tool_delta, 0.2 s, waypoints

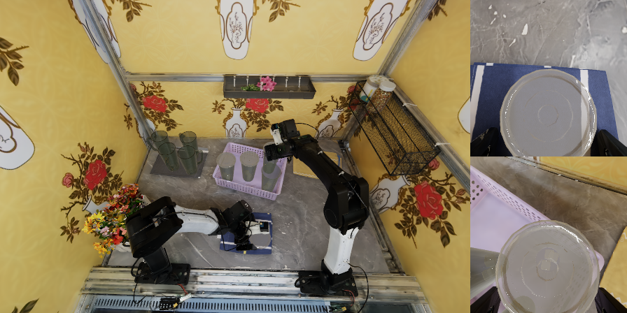R 177 705 600, -17 82 55, 95 0 30, 85. L 70 860 270, 63 78 -5, -9 1 -100, 90. Camera 883, -1 78 63, 100 1 0

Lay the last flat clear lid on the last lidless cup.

R499500500500500499505 L500500500500500500487
